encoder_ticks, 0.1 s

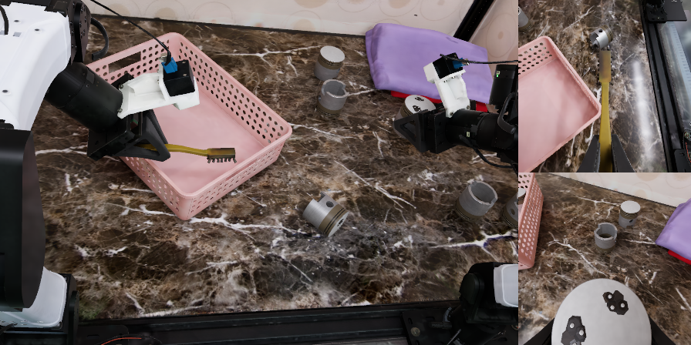R joints -6 64 35 -11 -24 -20, 327 -269 142, 73 34 -59, 42 -91 1, 55. L joints -4 72 63 -76 45 84, 195 169 197, 0 -71 -71, -100 0 0, 10. Camera -251 195 703, 61 -23 -76, -13 -97 19
1982,2772,2446,1919,1777,1823,55,1999,2867,2762,1179,2561,2998,10

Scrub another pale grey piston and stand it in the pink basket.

2118,2751,2431,1895,1717,1773,14,1999,2867,2762,1179,2561,2998,0
